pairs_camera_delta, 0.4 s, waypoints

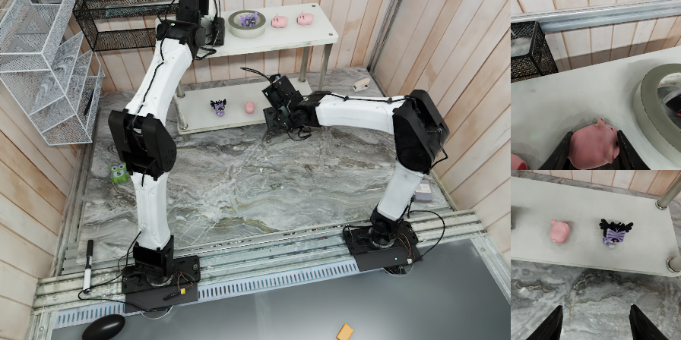R 74 -170 955, -13 -20 97, 96 -28 7, 61. L -122 -391 854, 9 -46 88, 99 9 -6, 38. Camera 831, 0 -58 -81

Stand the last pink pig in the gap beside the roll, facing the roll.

R: position x=+0 y=+0 z=+0 grip=+1 | L: position x=-5 y=-4 z=-3 rotation rx=+1.4 ry=-1.4 rz=-2.0 grip=-23
